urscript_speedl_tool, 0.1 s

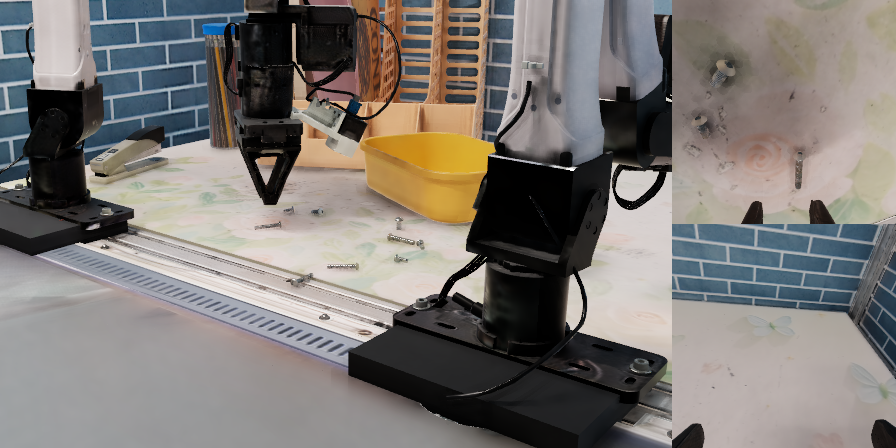R 392 174 849, 70 18 69, 71 -15 -68, 94. L -81 252 946, -2 100 0, 23 1 -97, 24. Camera 296, 0 30 96, 100 0 0

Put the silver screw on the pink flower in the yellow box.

speedl(in_tool([0.000, 0.000, 0.000, 0.00, 0.00, 0.00]), a=5) # right
rq_move(0) # right
speedl(in_tool([-0.010, 0.004, 0.020, 0.00, 0.00, 0.00]), a=5) # left
rq_move(187) # left
